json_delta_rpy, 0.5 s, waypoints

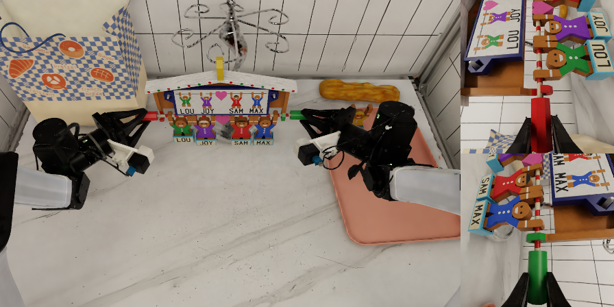R 472 -169 154, 69 70 -19, 26 0 96, 20. L 479 187 145, 68 -74 -2, -5 -2 -100, 20. Camera 4 5 714, 56 -1 -83, -1 -100 1

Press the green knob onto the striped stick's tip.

{"right": {"position": {"x": 0.2, "y": 13.2, "z": -2.1}, "rotation": {"roll": 0.2, "pitch": -0.1, "yaw": 0.2}, "grip": 0.00}, "left": {"position": {"x": 0.6, "y": 0.1, "z": -0.2}, "rotation": {"roll": 0.4, "pitch": -0.3, "yaw": 0.2}, "grip": 0.00}}
